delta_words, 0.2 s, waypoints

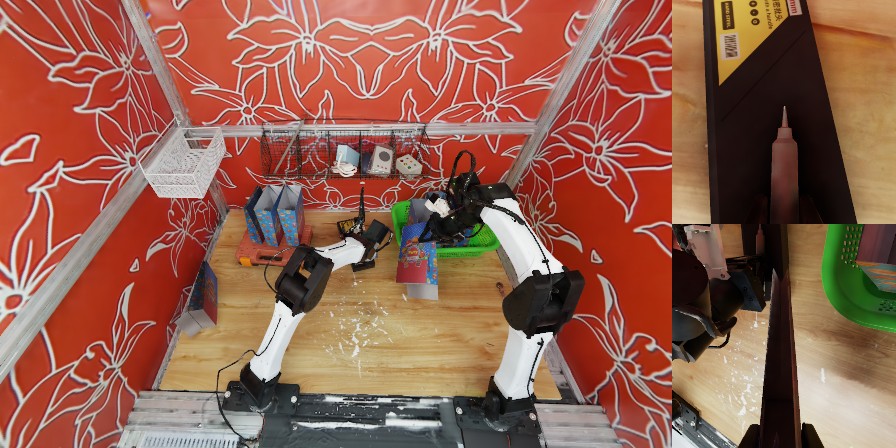R 248 651 525, -51 84 17, 86 49 15, 25. L 66 842 639, -6 77 63, 99 0 10, 17. Camera 881, -2 74 67, 100 2 0

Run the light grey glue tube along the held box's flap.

R close 4 L left 2 up 32 near 7 tipaway 1 cw 1 tipleft 1 close 5
